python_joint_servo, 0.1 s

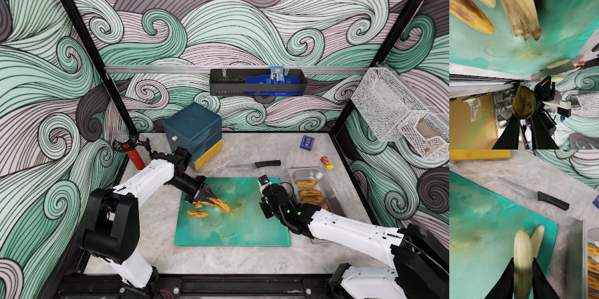R joints 43 82 39 -9 23 8, 298 -111 86, 70 12 -71, 38 -90 21, 25. L joints -14 99 71 -62 51 -70, 263 102 139, -19 -76 -63, 86 -43 26, 16. Camera -58 58 799, 65 0 -76, 0 -100 0
right.servo_j([0.750, 1.429, 0.689, -0.150, 0.399, 0.136])
right.gripper.move(0.025)
left.servo_j([-0.243, 1.731, 1.232, -1.081, 0.897, -1.230])
left.gripper.move(0.016)

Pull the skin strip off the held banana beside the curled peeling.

right.servo_j([0.714, 1.541, 0.828, -0.251, 0.358, 0.302])
right.gripper.move(0.024)
left.servo_j([-0.151, 1.665, 1.128, -1.126, 0.828, -1.265])
left.gripper.move(0.014)
